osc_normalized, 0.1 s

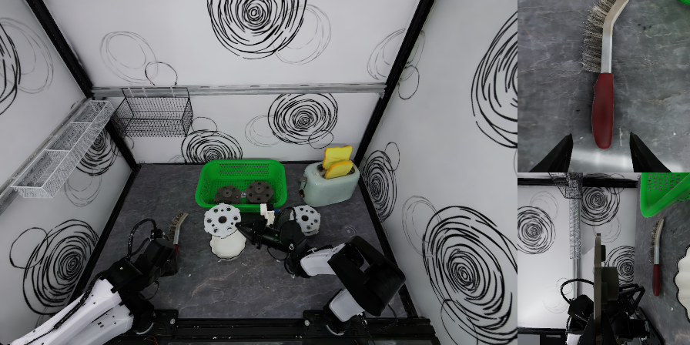R 240 4 194, 35 94 4, 2 3 -100, 6. L 174 265 72, 56 8 -82, 15 -99 1, 56. Camera -148 -69 882, 67 1 -74, 0 -100 -1

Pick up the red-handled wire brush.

[0.000, 0.000, 0.000, -0.006, -0.003, -0.002, 1.00, 0.000, 0.000, 0.000, 0.000, 0.000, 0.000, -0.23]
